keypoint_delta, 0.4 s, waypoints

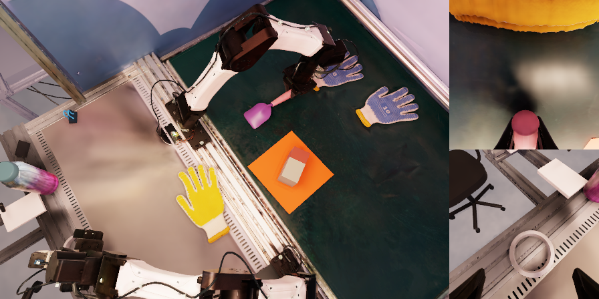R -398 793 -51, -70 70 9, 11 -2 99, 98. L 231 877 476, -11 99 -10, 55 -2 -83, 24. Camera 898, 0 96 29, 100 0 0

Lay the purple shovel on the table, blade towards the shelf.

R499510497505503493506506502 L490499496472498516498496476
